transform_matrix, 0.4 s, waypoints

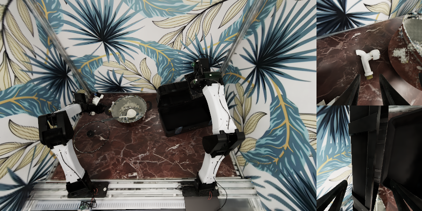R 485 -270 320, 65 -1 -76, -73 -30 -61, 92. L 527 337 69, 56 -55 -62, -57 -80 19, 41. Camera -39 -63 796, 62 -2 -78, -1 -100 1
right matrix: 0.226 -0.728 0.648 0.485 -0.953 -0.304 -0.010 -0.270 0.204 -0.615 -0.762 0.320; gripper: 0.092
left matrix: 0.601 -0.566 0.563 0.527 -0.240 -0.801 -0.548 0.337 0.762 0.194 -0.618 0.069; gripper: 0.041

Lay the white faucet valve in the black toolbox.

right matrix: 0.171 -0.761 0.626 0.493 -0.975 -0.221 -0.002 -0.272 0.140 -0.611 -0.780 0.317; gripper: 0.093
left matrix: 0.600 -0.563 0.568 0.529 -0.241 -0.805 -0.542 0.339 0.763 0.188 -0.619 0.072; gripper: 0.040
